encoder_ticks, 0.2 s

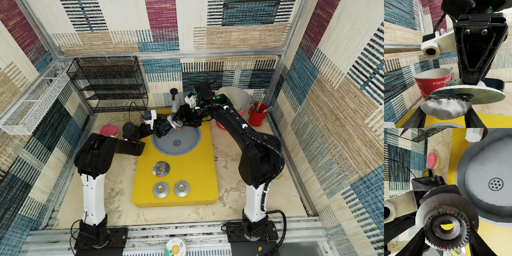R joints 24 107 106 -50 -35 34, 399 -26 255, 23 73 -65, 12 -68 -73, 53. L joints -19 124 66 87 56 -14, 426 11 234, 20 -95 26, -96 -24 -16, 45. Camera -147 -75 853, 64 -1 -77, -4 -100 -2
2318,3265,3250,1475,1646,2439,53,1833,3462,2798,3036,2689,1887,45

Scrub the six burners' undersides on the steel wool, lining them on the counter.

2296,3299,3262,1469,1625,2404,27,1832,3463,2801,3042,2684,1888,41
